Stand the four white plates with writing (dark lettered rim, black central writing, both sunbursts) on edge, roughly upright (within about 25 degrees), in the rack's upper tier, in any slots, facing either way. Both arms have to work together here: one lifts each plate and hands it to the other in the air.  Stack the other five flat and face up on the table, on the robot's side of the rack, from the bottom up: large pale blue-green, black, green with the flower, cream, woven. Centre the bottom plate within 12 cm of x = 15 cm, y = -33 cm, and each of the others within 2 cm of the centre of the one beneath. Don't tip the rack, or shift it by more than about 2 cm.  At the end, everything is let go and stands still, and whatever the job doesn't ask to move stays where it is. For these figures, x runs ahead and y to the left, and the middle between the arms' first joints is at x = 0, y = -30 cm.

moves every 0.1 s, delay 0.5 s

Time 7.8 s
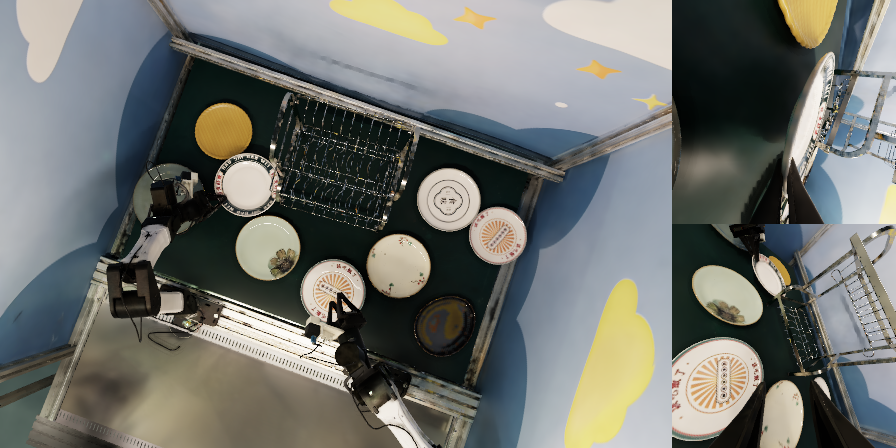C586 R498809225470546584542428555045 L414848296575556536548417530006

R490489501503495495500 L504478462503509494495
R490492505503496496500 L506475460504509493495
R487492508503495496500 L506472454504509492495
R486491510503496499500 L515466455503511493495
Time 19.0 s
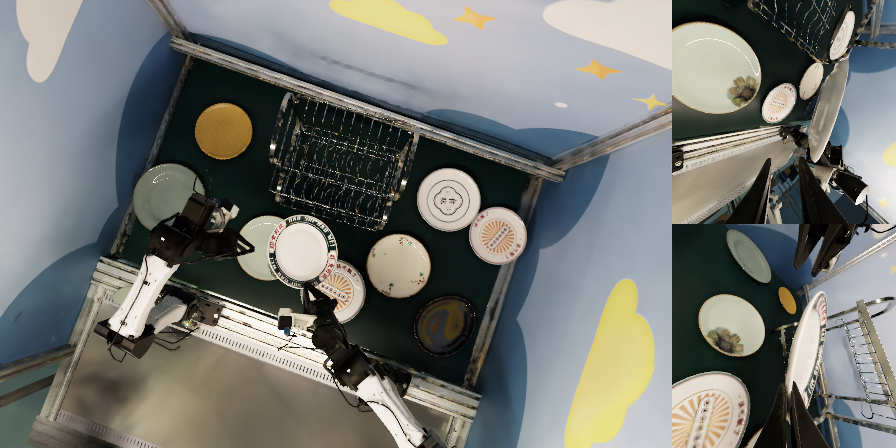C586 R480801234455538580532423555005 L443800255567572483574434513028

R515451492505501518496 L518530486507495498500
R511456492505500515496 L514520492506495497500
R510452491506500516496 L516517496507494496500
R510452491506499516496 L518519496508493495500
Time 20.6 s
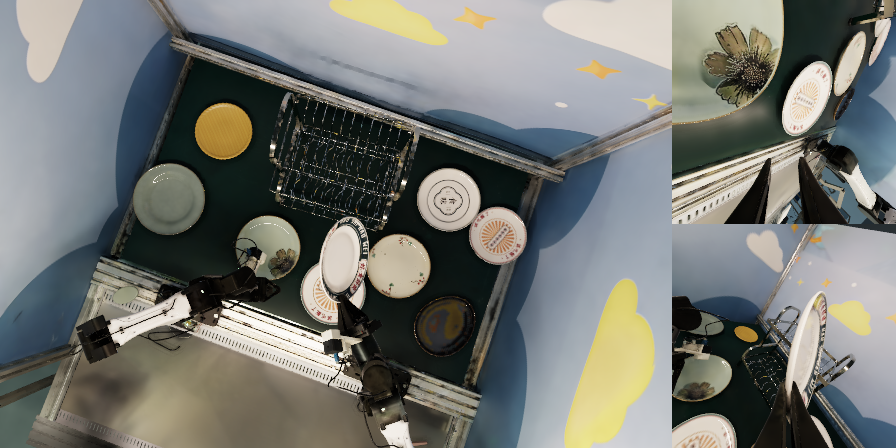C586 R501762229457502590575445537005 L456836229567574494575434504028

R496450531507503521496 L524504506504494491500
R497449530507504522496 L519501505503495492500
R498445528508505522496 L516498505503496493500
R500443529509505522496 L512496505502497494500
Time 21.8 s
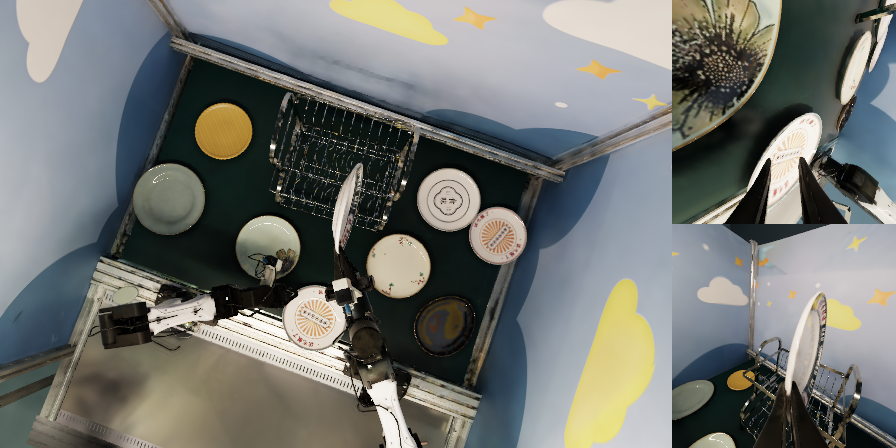C586 R500739260472488595595488527005 L467849225569572501572431504028

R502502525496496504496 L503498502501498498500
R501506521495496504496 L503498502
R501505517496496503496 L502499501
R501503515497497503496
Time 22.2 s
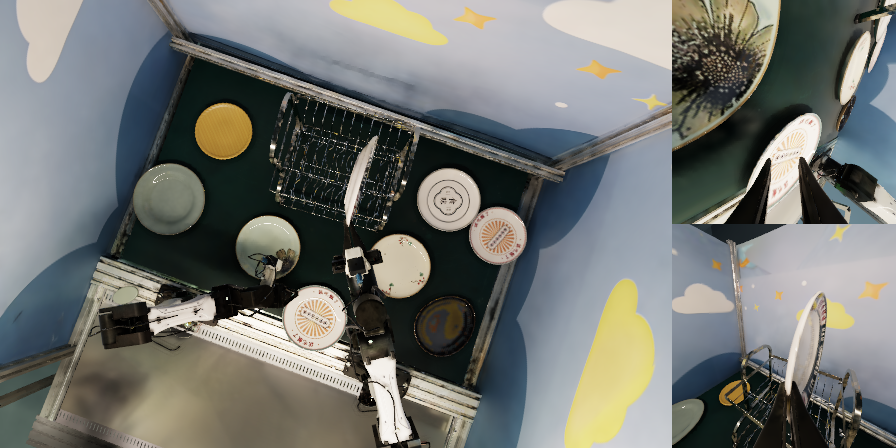C586 R506736275478489597598495522005 L467849225569572501572431504028

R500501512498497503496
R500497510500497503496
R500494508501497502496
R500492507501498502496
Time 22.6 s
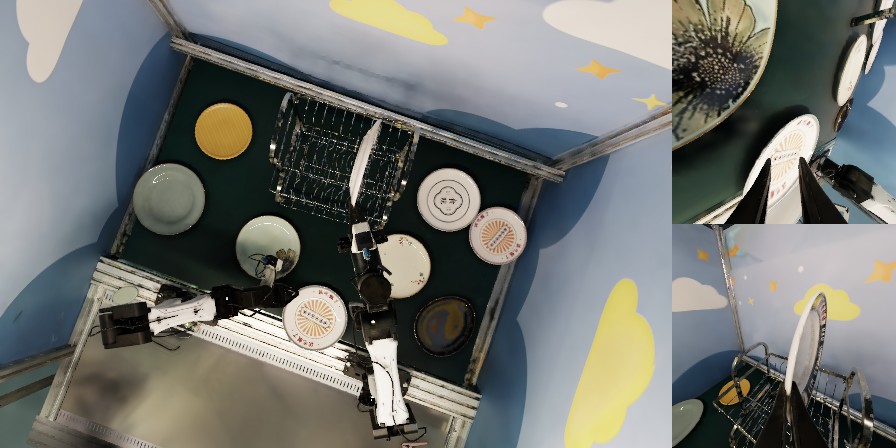C586 R508741283478497597597500522005 L467849225570571503571430504028

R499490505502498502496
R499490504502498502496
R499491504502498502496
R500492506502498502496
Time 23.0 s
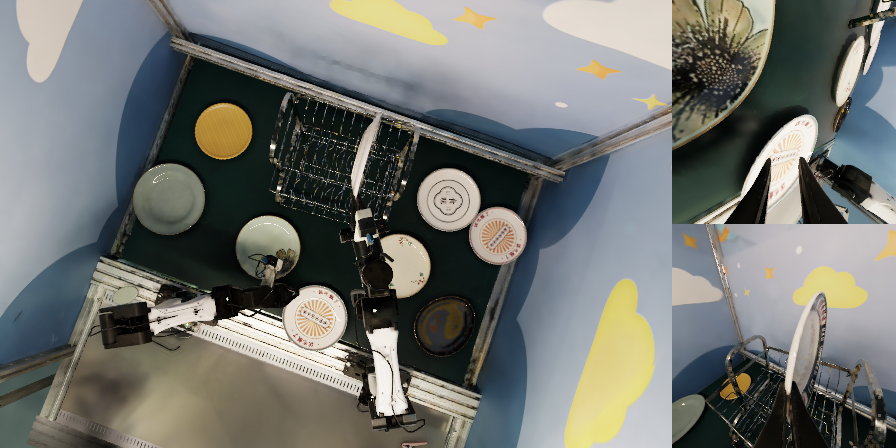C586 R509746288477502597597503523005 L468849226571571503571429504028

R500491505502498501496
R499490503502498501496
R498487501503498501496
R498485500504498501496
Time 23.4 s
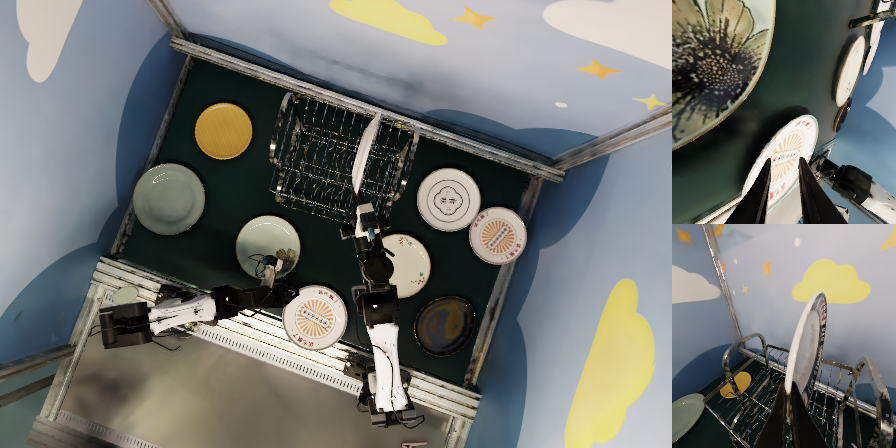C586 R509748289477504597597504523005 L468849225570571503571430504028

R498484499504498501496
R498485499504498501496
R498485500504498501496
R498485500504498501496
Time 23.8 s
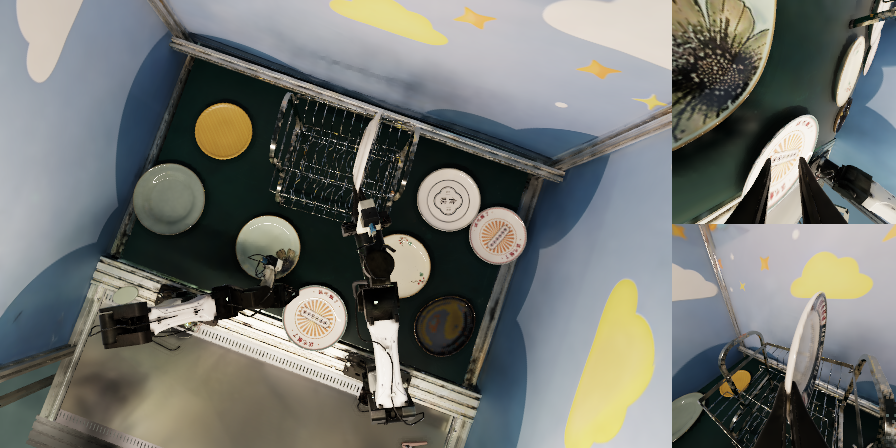C586 R510749291477506597597505522005 L467849225570571503571430504028

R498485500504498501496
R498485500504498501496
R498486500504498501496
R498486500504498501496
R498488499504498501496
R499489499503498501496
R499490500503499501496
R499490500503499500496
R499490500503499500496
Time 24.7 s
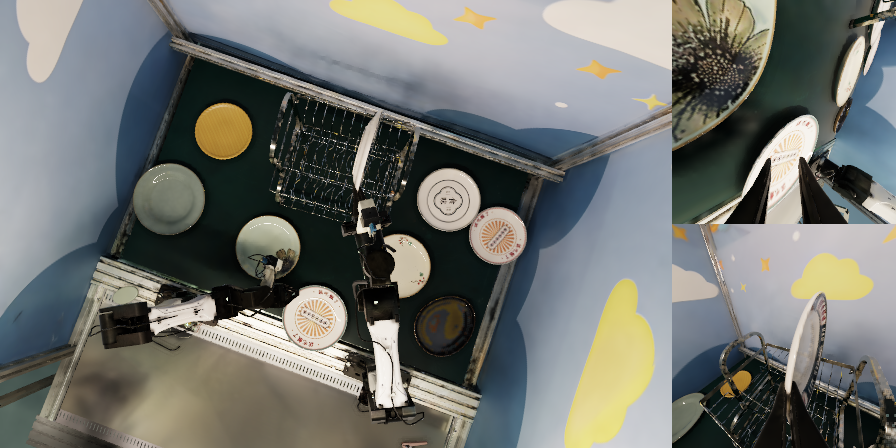C586 R510748291477505597597505523005 L467849225570571503571430504028

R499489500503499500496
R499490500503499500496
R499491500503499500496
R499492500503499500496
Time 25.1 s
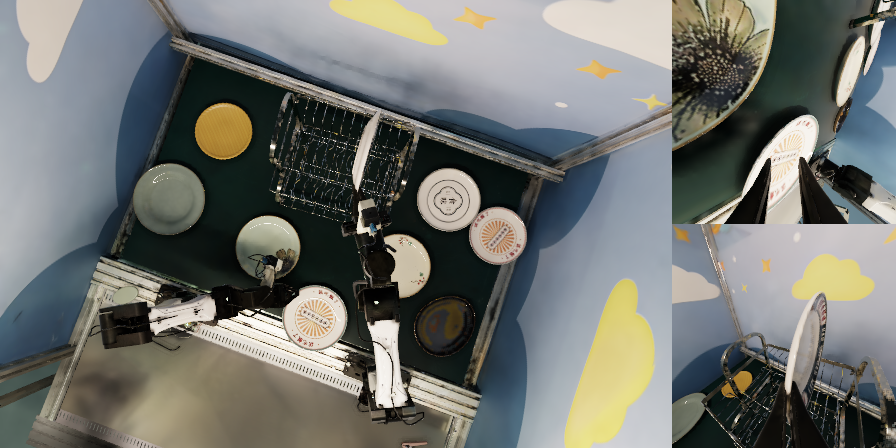C586 R510748291476504597597506524005 L467849225570571503571430504028

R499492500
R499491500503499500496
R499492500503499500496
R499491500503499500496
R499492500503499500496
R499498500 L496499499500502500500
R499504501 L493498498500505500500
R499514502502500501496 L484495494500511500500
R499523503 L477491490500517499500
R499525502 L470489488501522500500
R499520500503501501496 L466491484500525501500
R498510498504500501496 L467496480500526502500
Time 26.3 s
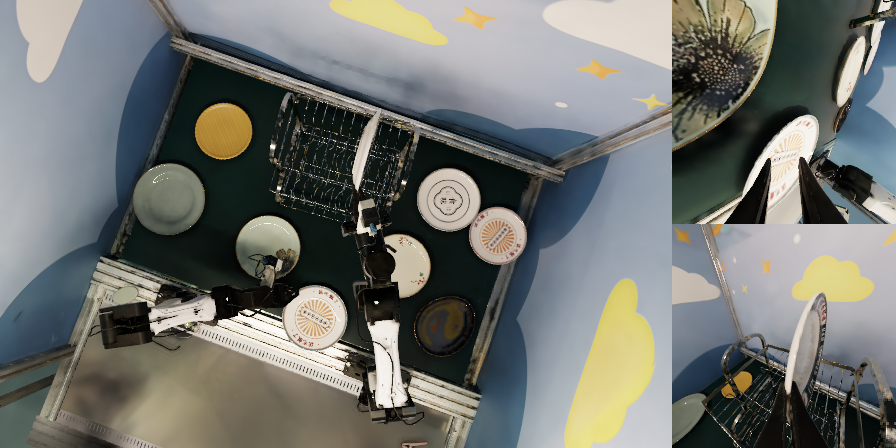C586 R510748291476504597597505524005 L467849225570571503571430504028

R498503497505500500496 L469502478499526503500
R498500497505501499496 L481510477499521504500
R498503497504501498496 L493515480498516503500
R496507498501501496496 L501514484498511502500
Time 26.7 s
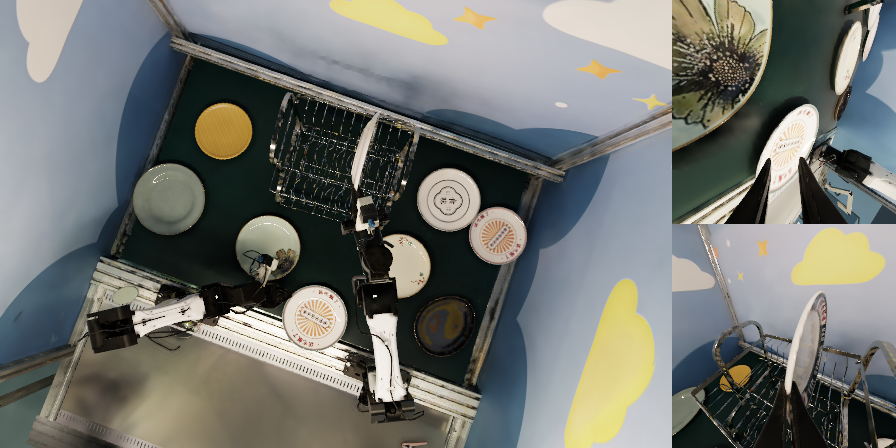C586 R509761293476510597597507523005 L461845225572569494569428493028

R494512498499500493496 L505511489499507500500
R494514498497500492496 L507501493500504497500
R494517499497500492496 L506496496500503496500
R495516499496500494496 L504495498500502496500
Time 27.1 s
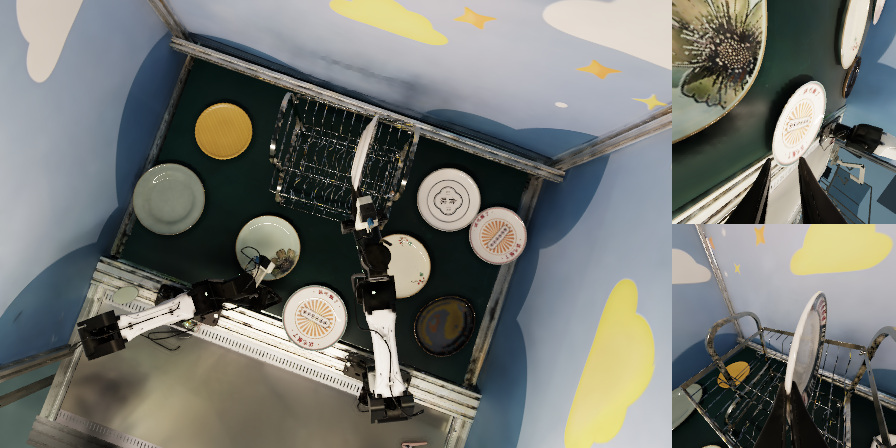C586 R509764293477509597597506523005 L455846220568571481568430481028

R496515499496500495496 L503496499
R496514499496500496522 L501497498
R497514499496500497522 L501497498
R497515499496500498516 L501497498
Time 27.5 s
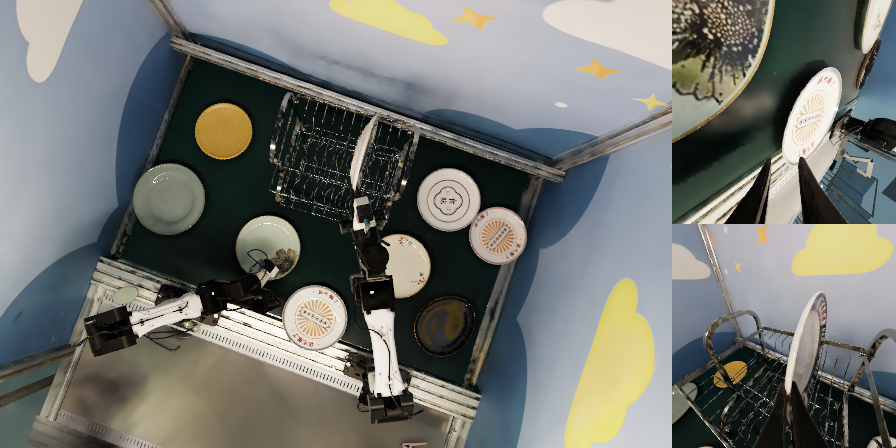C586 R509765293477509597597502523005 L455850218565572477569431478028

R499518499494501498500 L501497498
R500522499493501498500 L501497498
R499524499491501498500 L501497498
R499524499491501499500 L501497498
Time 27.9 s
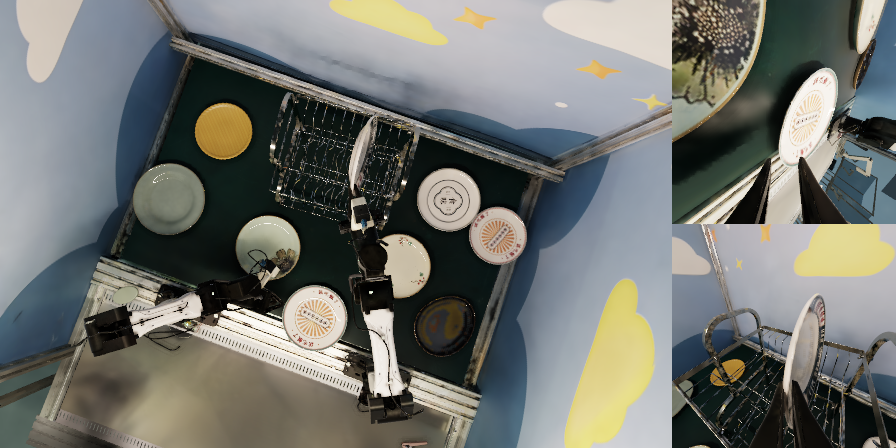C586 R508764293477508597597498523026 L456850218566572477568430478028

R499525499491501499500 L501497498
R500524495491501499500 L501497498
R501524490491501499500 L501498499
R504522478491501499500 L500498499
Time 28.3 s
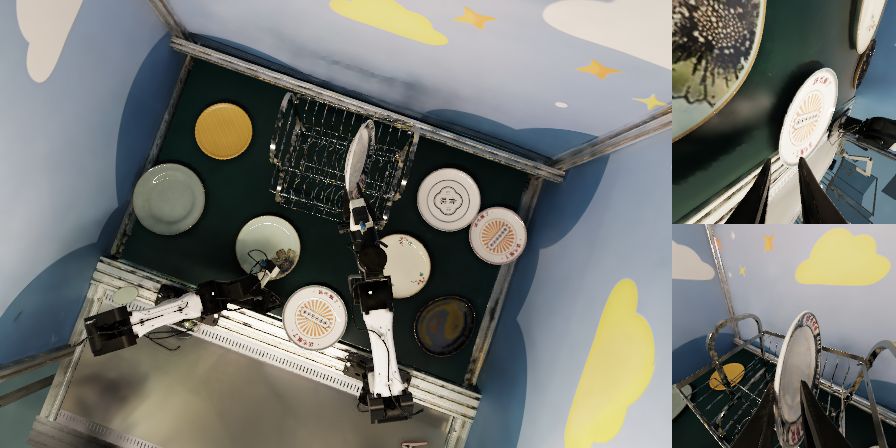C586 R508762293477505597597497523026 L456850218566572477568430478028

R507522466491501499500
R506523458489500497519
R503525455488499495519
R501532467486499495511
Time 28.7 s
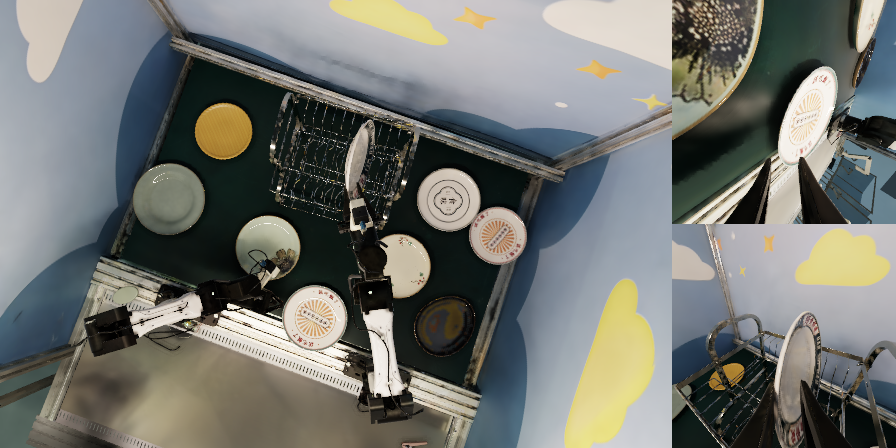C586 R508762293477505597597497523026 L456849217566571476567430478028

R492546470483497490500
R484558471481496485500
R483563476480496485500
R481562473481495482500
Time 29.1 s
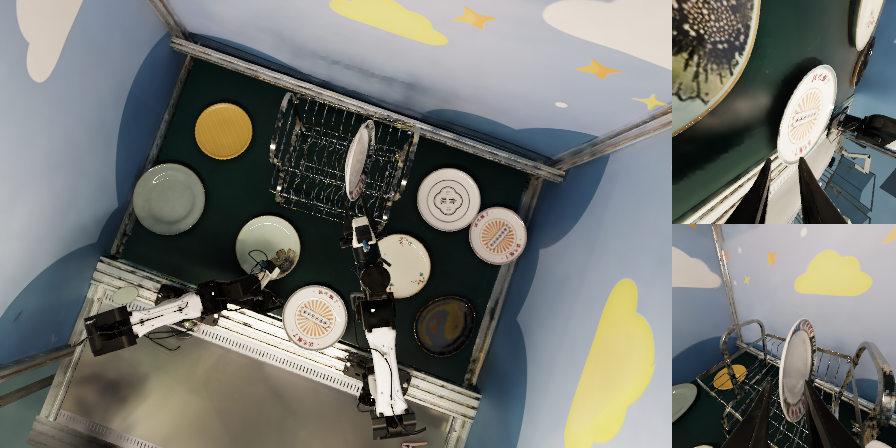C586 R509755280477500597597496523044 L456849217566571475567429478028

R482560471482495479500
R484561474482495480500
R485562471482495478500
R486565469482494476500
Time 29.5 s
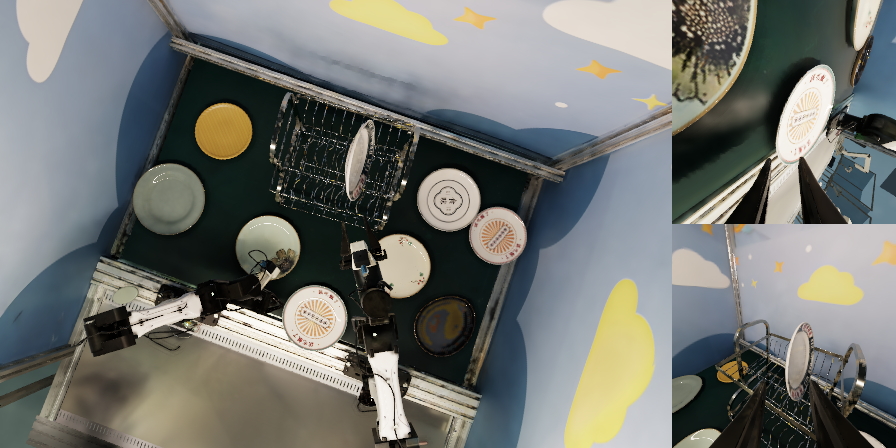C586 R506756270474502597596488526045 L456849217567570476567429477028

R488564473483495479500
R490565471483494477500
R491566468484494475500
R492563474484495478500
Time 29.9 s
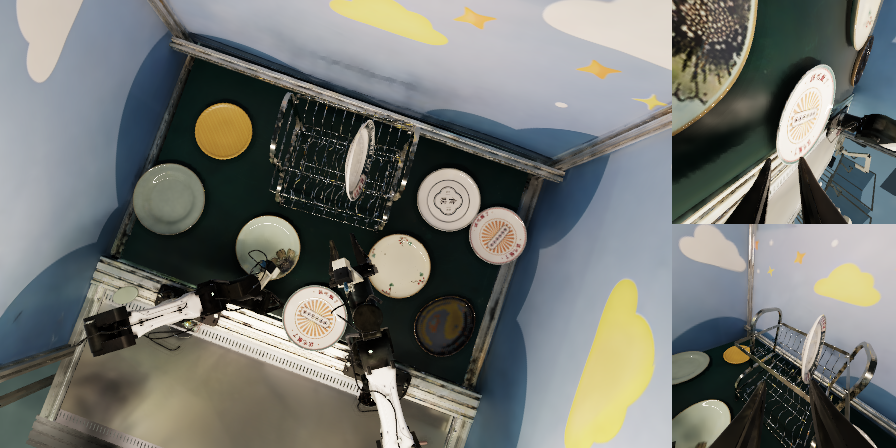C586 R501759261470508595591474531045 L456849217567570476567429477028

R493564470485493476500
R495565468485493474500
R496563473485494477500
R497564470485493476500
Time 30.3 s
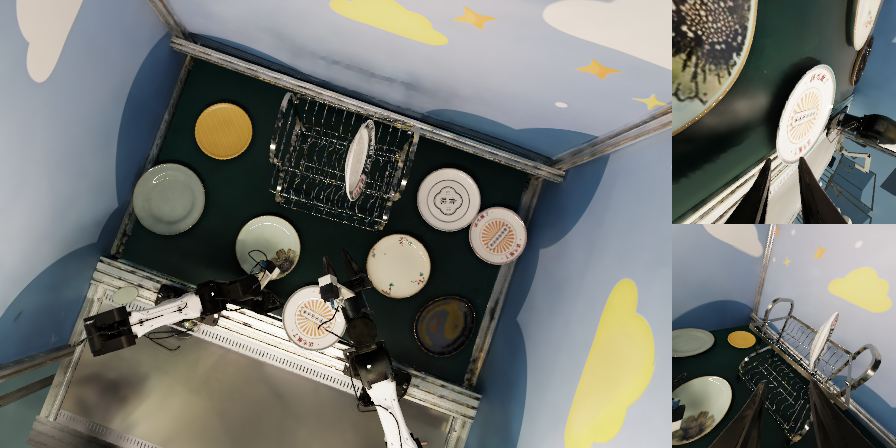C586 R497765252465515593584460538045 L456849217567570476567429477028

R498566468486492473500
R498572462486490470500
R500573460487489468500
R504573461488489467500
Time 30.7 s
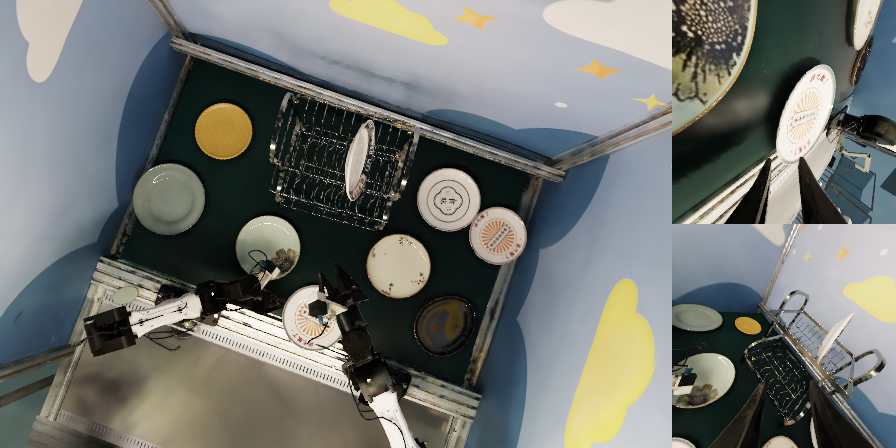C586 R494770243461521590572447544045 L456849217567570476567429477028

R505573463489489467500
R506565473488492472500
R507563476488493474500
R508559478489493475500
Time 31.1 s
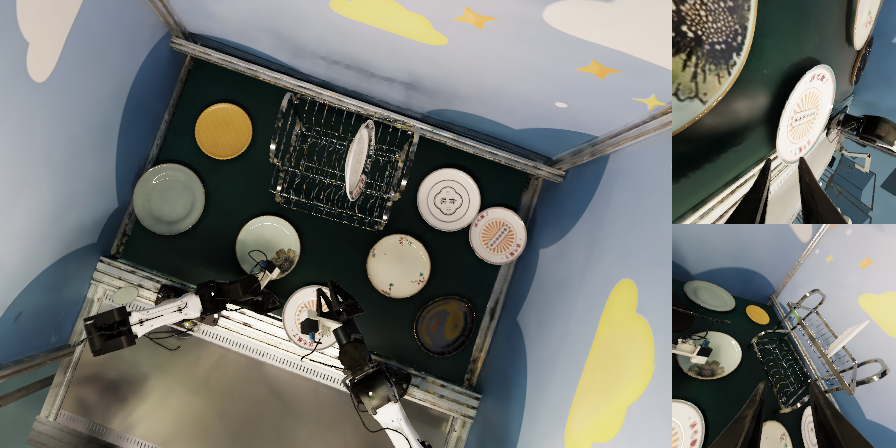C586 R492777233458527586557434549045 L456849217567570476567429477028

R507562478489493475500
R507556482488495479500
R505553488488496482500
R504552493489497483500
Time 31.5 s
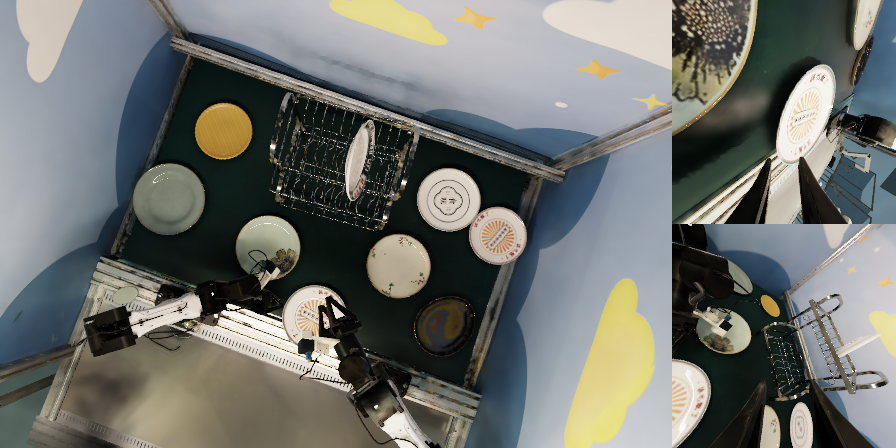C586 R492783224455532583539423551045 L456849217567570476567429477028

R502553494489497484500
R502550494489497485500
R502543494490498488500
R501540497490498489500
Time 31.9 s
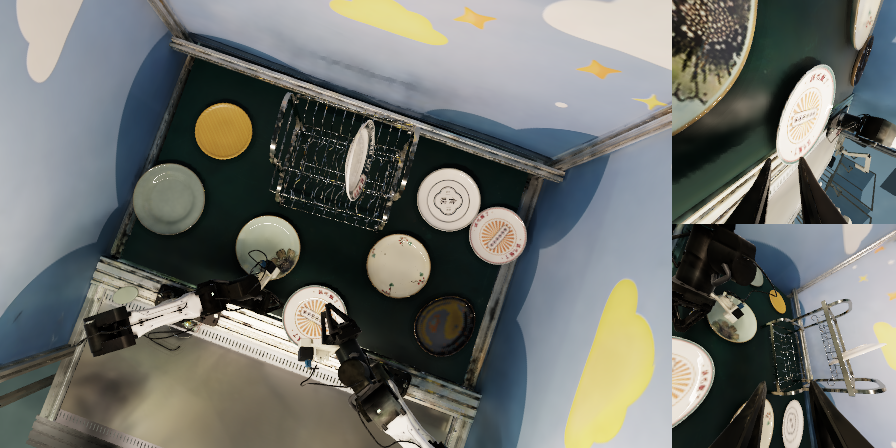C586 R492788220455537581527419552045 L456849217567570476567429477028

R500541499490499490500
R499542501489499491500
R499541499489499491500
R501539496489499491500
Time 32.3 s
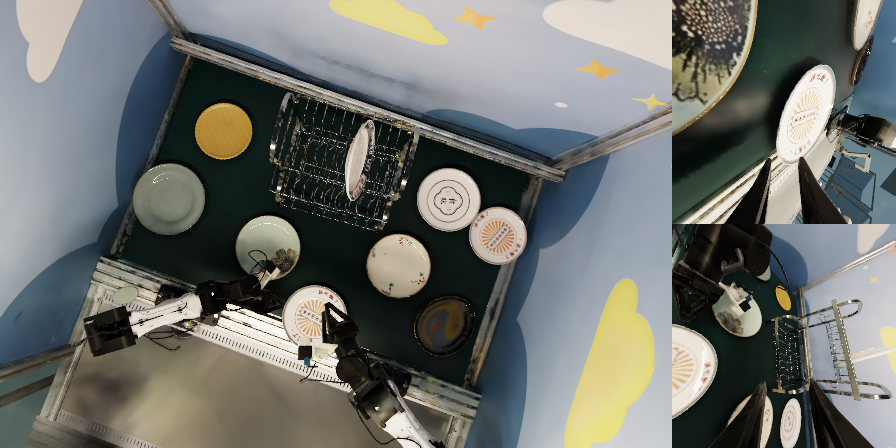C586 R492793220455540580520418553045 L456849217567570476567429477028

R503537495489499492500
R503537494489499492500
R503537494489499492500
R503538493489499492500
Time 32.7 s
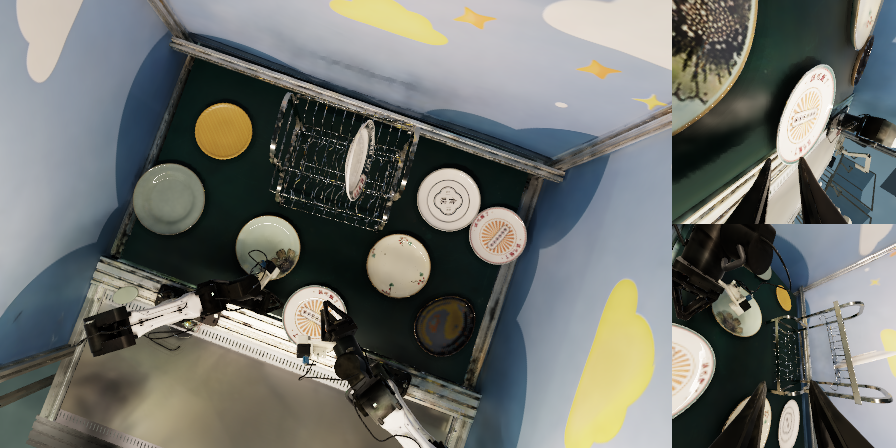C586 R491794222456541580519417553045 L456849217567571476567429477028

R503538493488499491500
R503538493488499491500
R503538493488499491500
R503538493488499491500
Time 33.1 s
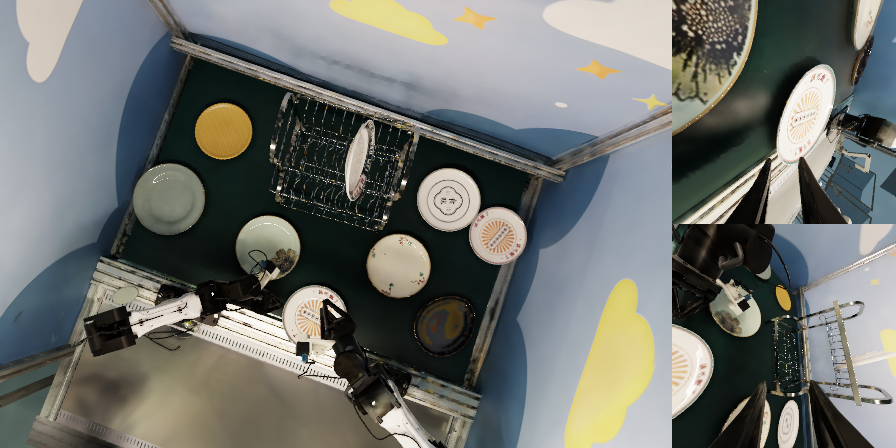C586 R491794222456540580519417552045 L456849217567571476567429477028

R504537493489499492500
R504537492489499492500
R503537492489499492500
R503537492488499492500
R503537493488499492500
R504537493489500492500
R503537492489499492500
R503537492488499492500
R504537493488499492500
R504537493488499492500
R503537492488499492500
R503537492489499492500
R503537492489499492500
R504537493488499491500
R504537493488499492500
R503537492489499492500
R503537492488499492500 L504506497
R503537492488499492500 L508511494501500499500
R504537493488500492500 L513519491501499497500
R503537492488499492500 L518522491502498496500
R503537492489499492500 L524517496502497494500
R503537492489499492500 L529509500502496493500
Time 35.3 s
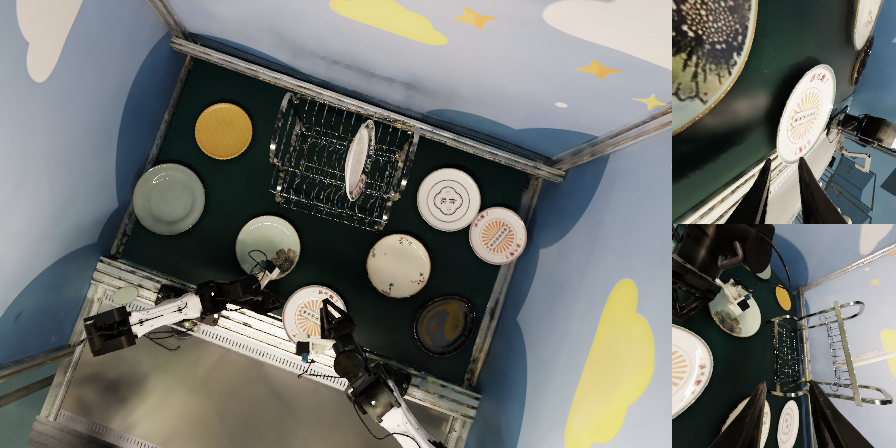C586 R491794223456540580519417552045 L456849217567570475567429477028

R504537492489500492500 L529502503502496492500
R504537493488500492500 L523504502502496495500
R500500500500500500500 L500500500500500500500
L500500500
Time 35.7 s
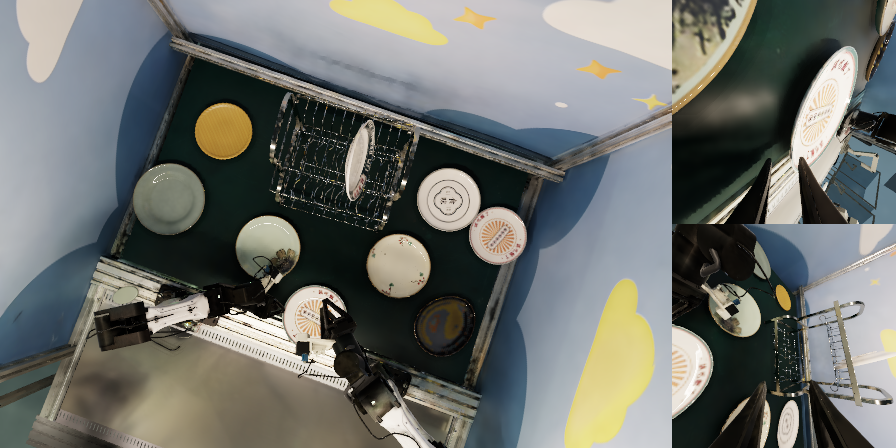C586 R491794223456540580519417552045 L457859212563573473568431475028

R500503499 L492501501
R501512497496500497500 L496502501
R501520497493500495500 L497503501
R502523496492500494500 L499502501
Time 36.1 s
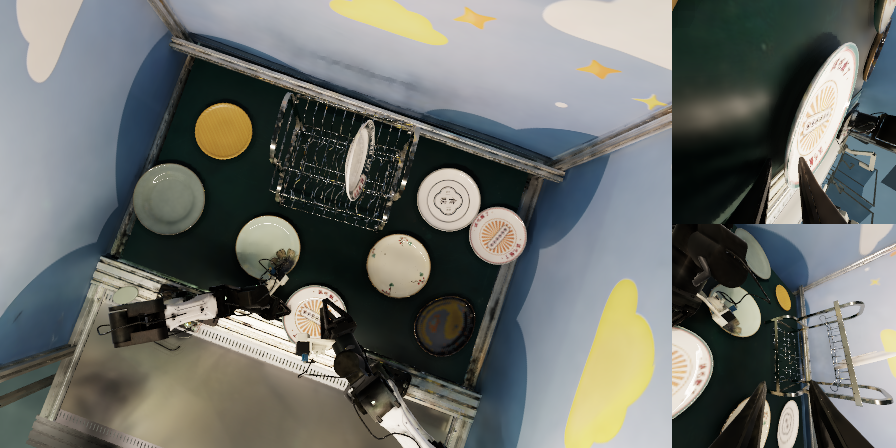C586 R491793223456539580519417552045 L462859211568569473564427475027

R503524496492500494500 L499501501
R503524496492500494500
R503534494489500492500
R504552490483499488500
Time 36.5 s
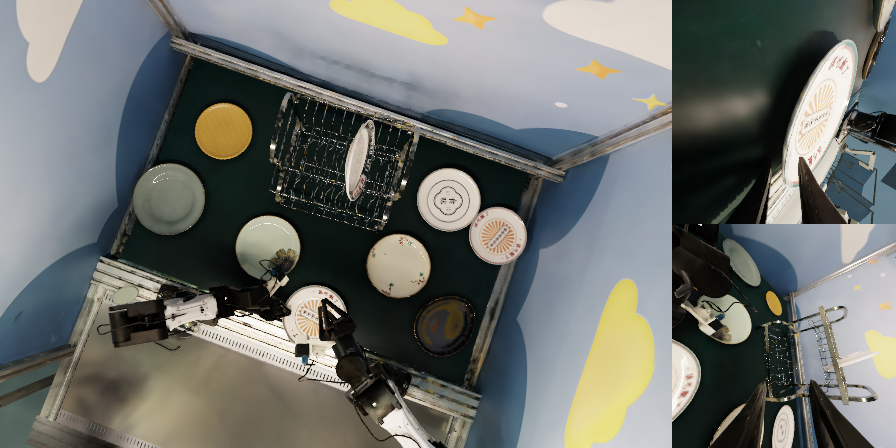C586 R490788224454532583523415546045 L461859211566570473565428475027

R506561488480499485500
R506560488481499486500
R505556489482499487500
R505550490484499489500
R504545491485499490500
R504544491486499490500
R504544491486499490500
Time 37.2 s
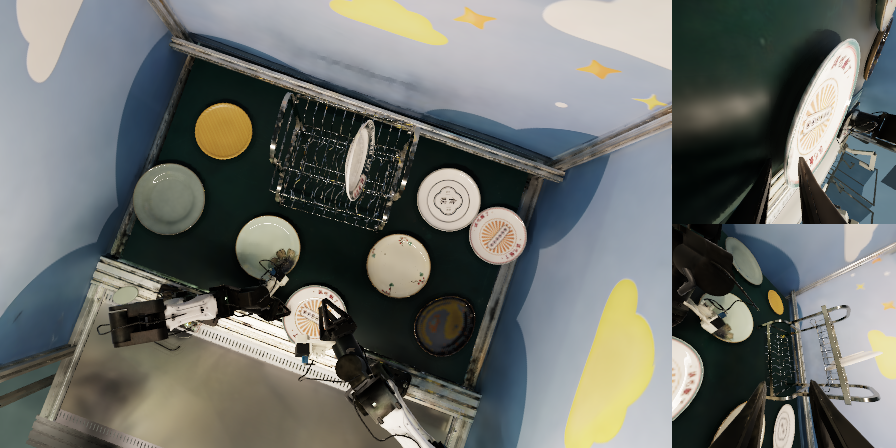C586 R490791223455536582521416549045 L460859211566570473566429476027

R504543491486499490500
R505543491486500490500
R504543491486499490500
R505543491486500490500
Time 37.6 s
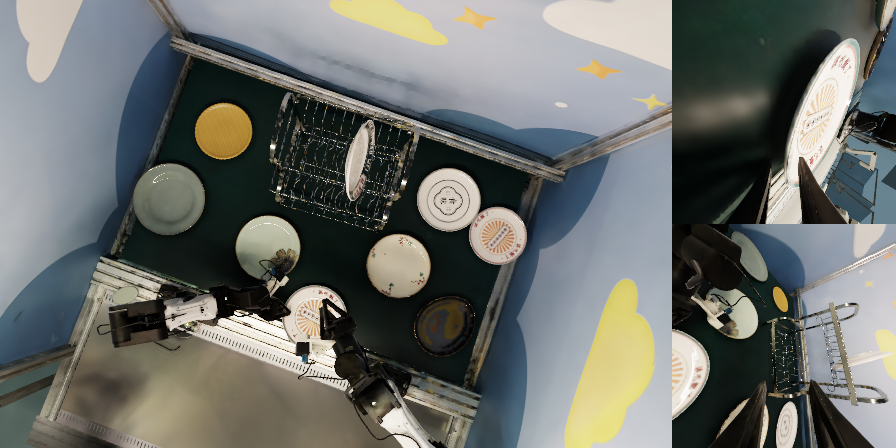C586 R491792223455538581520416551045 L460859211566570473565429475027

R504543491487499490500
R504542491487499490500
R504542491487499490500
R504542491487499490500
R504542491487499490500
R504542491487499490500
R504542491487499490500
R504538492488499491500
R503528493490499493500
R503517494493500496500
R502511495495500497500
R502510496496500498500
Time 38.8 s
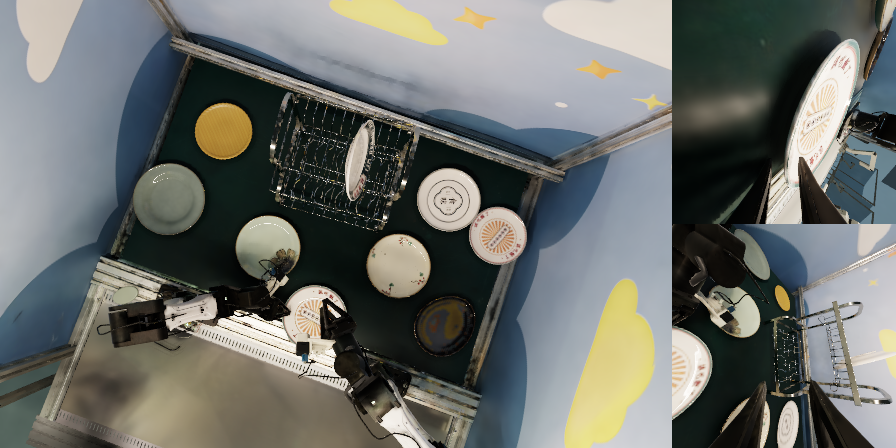C586 R491796222456542580518417553045 L460859211566570473565429475027

R502509496496500498500
R502509496496500498500
R502509496496500498500
R502509496496500498500
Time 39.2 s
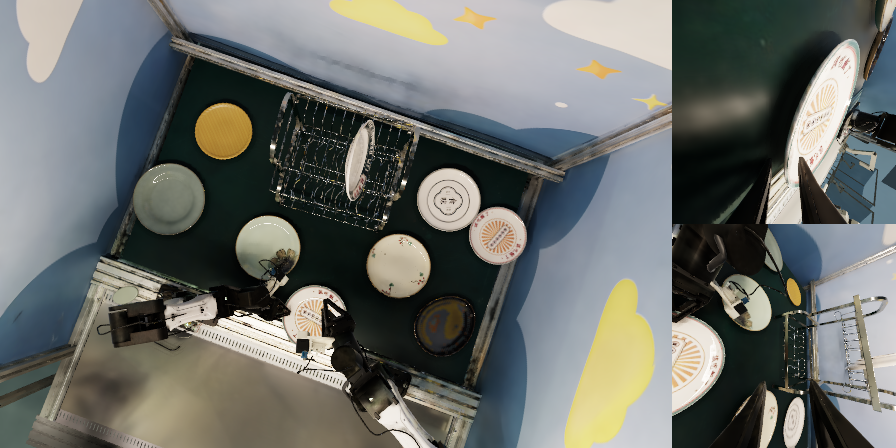C586 R491801222458548577514420558045 L460859211566570473565429475027

R502509496496500498500 L505500501501499499500
R502509496496500498500 L513498503502497498500
R502508497497500498500 L517497504502496497500
R502506498 L515497503501497497500
R501504499 L512497502501498498500
R501503499 L509497501
R501502499 L508498500
